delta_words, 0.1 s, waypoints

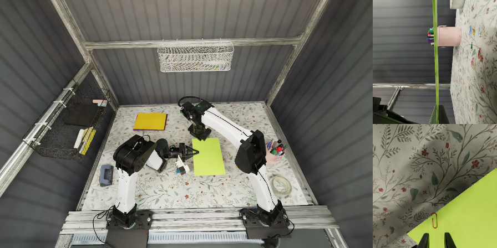R 51 682 440, 6 99 13, 79 3 -61, 18. L 31 714 367, 100 1 1, -1 100 -2, 0. Camera 821, -2 79 62, 100 3 0

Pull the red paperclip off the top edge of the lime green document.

R down 9 tipright 2 close 1 L right 0 tipaway 0 close 1
